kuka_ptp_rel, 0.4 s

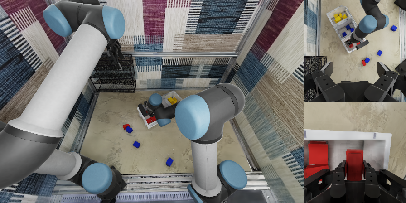R joints -208 -63 120 -170 -89 -94, 475 88 51, 35 20 -91, 79 46 40, 30. L joints -155 -96 75 -75 -105 67, 440 199 520, 0 -28 -96, -100 0 0, 85. Camera -106 57 884, 63 -1 -77, -2 -100 -1

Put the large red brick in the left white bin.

R: PTP_REL {A1 0.03, A2 0.97, A3 0.09, A4 -1.22, A5 -0.06, A6 0.00}
R: GRIP(40.0)
